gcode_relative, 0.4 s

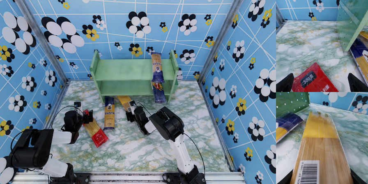R 439 -4 16, 80 44 -40, 48 -87 2, 76. L 381 301 84, 90 0 -43, 1 -100 2, 93. Camera -115 -54 886, 64 0 -77, 0 -100 0

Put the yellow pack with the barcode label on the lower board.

T1 G91 G1 X-93.2 Y-21.8 Z5.6 A-0.1 B2.3 C0.8 S35.3
